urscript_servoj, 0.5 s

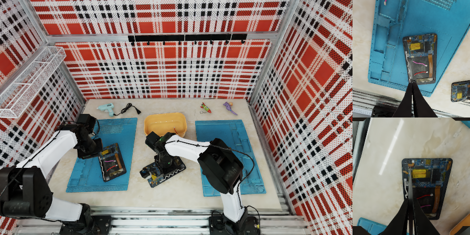R joints 50 111 77 -54 -8 -72, 217 -11 55, -8 13 -99, 86 52 0, 8. L joints -1 83 60 -58 -3 -21, 276 310 118, 15 6 -99, 34 -94 0, 0. Camera -135 -86 873, 65 2 -76, 1 -100 -2
servoj([0.8719, 1.9291, 1.3508, -0.9461, -0.1372, -1.2529]) # right
rq_move(233) # right
servoj([-0.0189, 1.4455, 1.0505, -1.0185, -0.0535, -0.3653]) # left
rq_move(255) # left

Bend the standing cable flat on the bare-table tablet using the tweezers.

servoj([0.7370, 1.8949, 1.3768, -0.9594, -0.2970, -1.3768]) # right
rq_move(255) # right
